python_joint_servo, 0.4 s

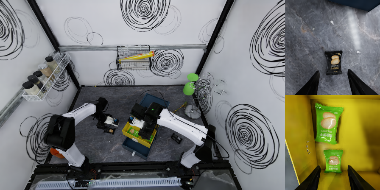R joints 57 86 86 -84 0 -7, 150 -74 203, 6 9 -99, 89 -46 1, 57. L joints -15 97 65 -59 16 91, 270 187 67, -8 -26 -96, -96 27 1, 60. Camera -158 -36 884, 67 -3 -74, -3 -100 1
right.servo_j([0.988, 1.508, 1.502, -1.459, 0.001, -0.117])
right.gripper.move(0.057)
left.servo_j([-0.259, 1.698, 1.134, -1.023, 0.275, 1.591])
left.gripper.move(0.060)

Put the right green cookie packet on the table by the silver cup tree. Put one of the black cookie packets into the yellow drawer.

right.servo_j([0.990, 1.522, 1.479, -1.471, 0.008, -0.117])
right.gripper.move(0.056)
left.gripper.move(0.061)
